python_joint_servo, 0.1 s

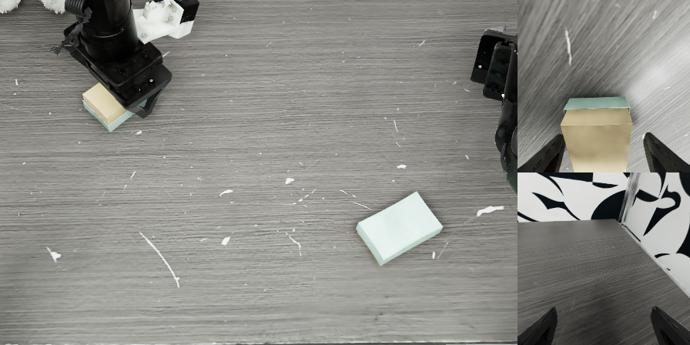R joints 10 95 21 49 32 5, 381 -329 96, 86 -38 -33, -36 -92 14, 91. L joints -21 119 84 -54 0 26, 358 166 28, -1 1 -100, -73 -68 0, 72. Camera -122 14 733, 46 -2 -89, 0 -100 2
right.servo_j([0.166, 1.654, 0.374, 0.861, 0.550, 0.087])
right.gripper.move(0.091)
left.servo_j([-0.358, 2.080, 1.472, -0.934, -0.002, 0.452])
left.gripper.move(0.072)

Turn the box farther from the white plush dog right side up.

left.servo_j([-0.348, 2.080, 1.445, -0.907, -0.004, 0.447])
